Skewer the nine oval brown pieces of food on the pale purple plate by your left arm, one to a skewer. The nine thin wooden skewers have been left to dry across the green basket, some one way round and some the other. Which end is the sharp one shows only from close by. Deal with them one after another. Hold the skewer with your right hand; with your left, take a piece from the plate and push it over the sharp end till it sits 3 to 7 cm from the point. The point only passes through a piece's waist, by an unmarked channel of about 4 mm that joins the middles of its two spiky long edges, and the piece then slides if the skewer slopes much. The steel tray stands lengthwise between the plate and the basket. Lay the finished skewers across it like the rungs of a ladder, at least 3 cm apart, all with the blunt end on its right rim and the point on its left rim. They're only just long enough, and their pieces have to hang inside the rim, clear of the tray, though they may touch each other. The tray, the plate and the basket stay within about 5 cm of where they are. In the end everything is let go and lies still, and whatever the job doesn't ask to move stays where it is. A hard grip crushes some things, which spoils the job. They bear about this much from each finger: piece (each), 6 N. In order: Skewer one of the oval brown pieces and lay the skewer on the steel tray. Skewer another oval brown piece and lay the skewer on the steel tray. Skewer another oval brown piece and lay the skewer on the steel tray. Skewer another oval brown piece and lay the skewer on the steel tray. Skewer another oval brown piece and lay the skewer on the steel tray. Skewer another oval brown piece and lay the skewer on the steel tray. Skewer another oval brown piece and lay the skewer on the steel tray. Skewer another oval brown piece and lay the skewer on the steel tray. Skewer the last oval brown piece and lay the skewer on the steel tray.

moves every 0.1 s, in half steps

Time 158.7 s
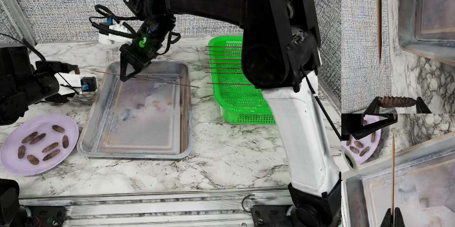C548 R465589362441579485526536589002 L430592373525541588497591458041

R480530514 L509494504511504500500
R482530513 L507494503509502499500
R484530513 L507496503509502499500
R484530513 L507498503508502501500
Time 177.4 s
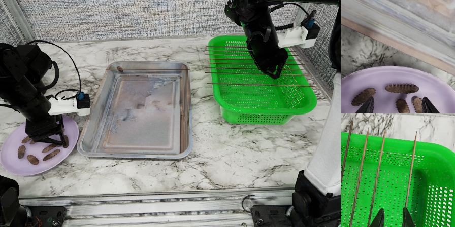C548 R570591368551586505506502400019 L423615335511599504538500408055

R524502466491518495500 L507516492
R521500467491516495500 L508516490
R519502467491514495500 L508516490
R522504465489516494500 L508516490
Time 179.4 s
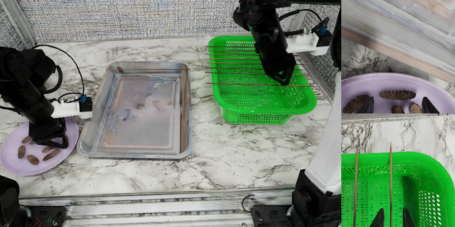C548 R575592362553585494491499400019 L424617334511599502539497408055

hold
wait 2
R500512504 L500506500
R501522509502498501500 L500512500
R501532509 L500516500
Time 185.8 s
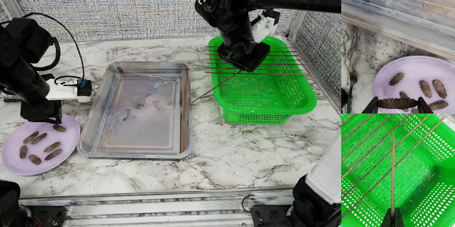C548 R549585367541584535567498426001 L424601343499597525523525406044

R419508516502440505500 L501476548531510509500
R415510517501440509500 L502480546531510509500
R411510515501438509500 L503484544531510509500
R409512515500438511500 L502488541529510507500
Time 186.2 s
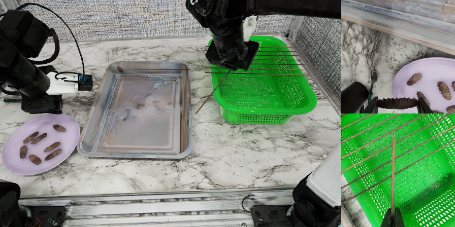C548 R540585368530584545584498446001 L424597348496592538516539409044

R406514511500436511500 L502490539529510507500
R404512511501436513500 L504490540530510505500
R402512510501436513500 L505490543531512503500
R400510511503436516500 L507488543532512501500
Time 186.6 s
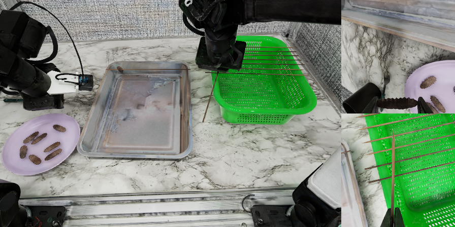C548 R530586368516585550596499472001 L425596352497587549510549414044

R397510508503436516500 L508488546532512499500
R395510505502436518500 L508488546534510500500
R392508504502434518500 L508488546535510498500
R392506504501434520500 L508486546535510498500
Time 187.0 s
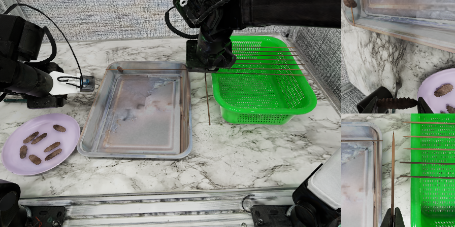C548 R519586368498586551600503498001 L426595356500580560504560420044

R390508501500434522500 L508484548536510496500
R387512498499434521500 L509482548536510494500
R386516497499432521500 L510482547535512492500
R382518496497432520500 L515482546536514490500
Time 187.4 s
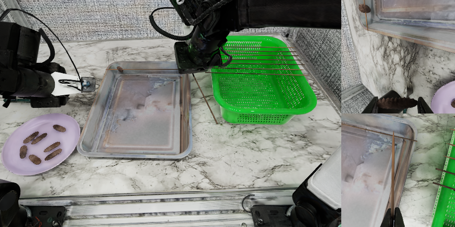C548 R509587367480586546596508525001 L426595361503572569500569428044

R381516498496432522500 L515480546536514490500
R377510498495432524500 L517480545536516490500
R377504498496432526500 L519478546537516488500
R376504494495432526500 L519480546537516488500
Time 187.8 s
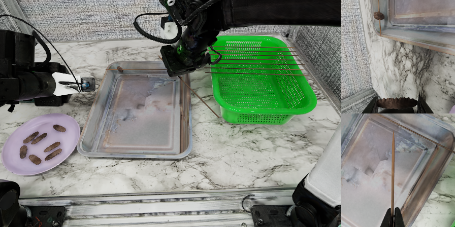C548 R497589367465587535586515549001 L427594365509563577498578437044

R378506488495432526500 L520482544536518490500
R380508484492432522500 L520482542536518490500
R384512480490432522500 L521478540536518490500
R387512476488432521500 L522476538536518490500
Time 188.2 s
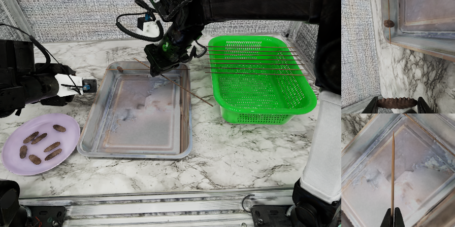C548 R484589368451585521568522570001 L429595370517553583496584446044

R397516472487436518500 L521476534534516489500
R419514471487448517500 L516476525529512492500
R428516469486454514500 L516476521524510492500
R437514470487458512500 L515478516522508493500
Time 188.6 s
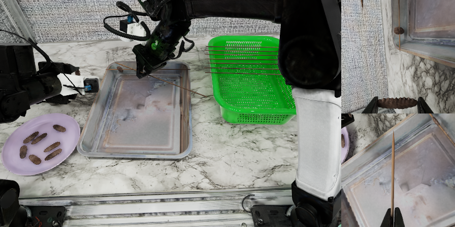C548 R475590367446584507552527581001 L431594373522545587496589455044

R435514473487460512500 L512484513519508494500
R440518473487464512500 L511492511515506495500
R452520473487472512500 L510492508513506494500
R457520473488474510500 L513492505511504493500
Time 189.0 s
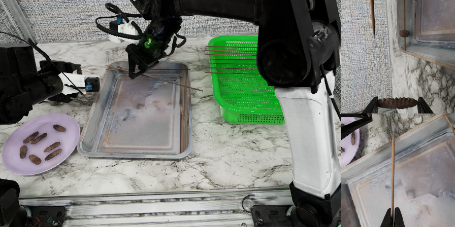C548 R471590366445583499542529586001 L432593374524541588495591459044

R456516475489476511500 L517494500508504495500
R450514479489474513500 L520496497508504497500
R450516479489474513500 L520498497506502496500
R455518479489476511500 L516498497506500496500
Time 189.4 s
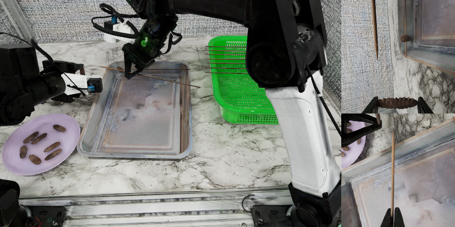C548 R468590366444583494535530588001 L435592374526540588494592460044

R464520478489482511500 L506496500506498496500
R468518477489486511500 L502496501507496494500
R469516480489488511500 L499496502507496494500
R468516482489488511500 L499496502505498493500
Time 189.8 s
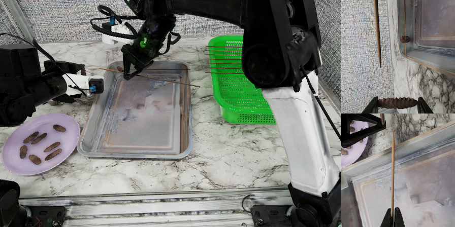C548 R467590365444583491533532589001 L435593374526540588494592460044

R468516482491488512500 L501496503505498493500
R471514485492490510500 L501496503505498493500
R480508490495494509500 L502496501505498493500
R488500498498496506500
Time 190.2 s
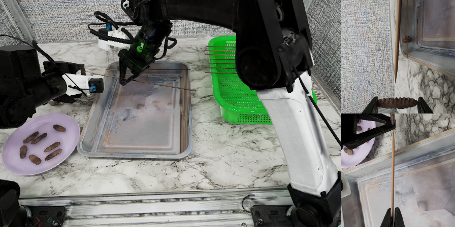C548 R464593363442580486528536589001 L435592374526538589496592462044

R493496502
R497498503
hold
hold
